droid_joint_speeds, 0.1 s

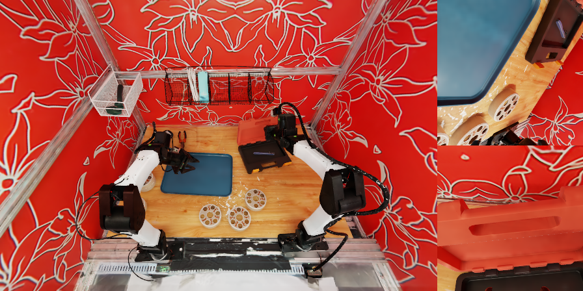R joints 9 93 72 -10 -1 6, 483 -230 217, 84 14 -52, 11 -99 -9, 33. L joints -6 91 70 -51 45 -46, 321 149 169, 15 -74 -65, 45 -53 71, 40. Camera -143 45 865, 64 -2 -77, -5 -100 -2

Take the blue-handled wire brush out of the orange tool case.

[0.00, -0.01, -0.03, 0.04, -0.01, 2.00, 0.64, 0.02, 0.03, 0.04, -0.02, 0.01, 0.00, 0.56]
